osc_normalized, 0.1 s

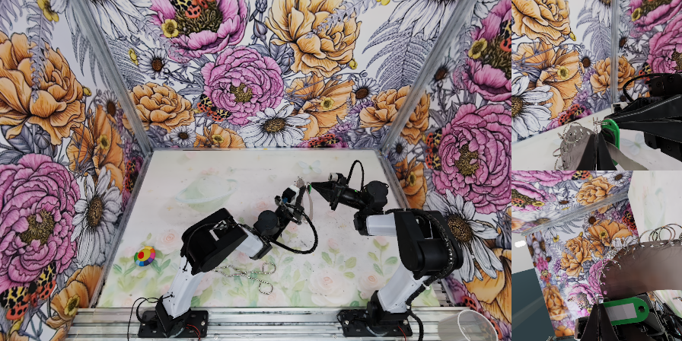R 368 -143 212, 38 92 5, -28 17 -94, 1. L 357 -102 202, 74 -62 26, -64 -77 -2, 2. Camera -138 58 886, 65 0 -76, 0 -100 0

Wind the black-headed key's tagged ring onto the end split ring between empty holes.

[0.001, -0.001, -0.006, 0.000, 0.000, 0.000, 1.00, 0.000, 0.000, 0.000, 0.000, 0.000, 0.000, 1.00]
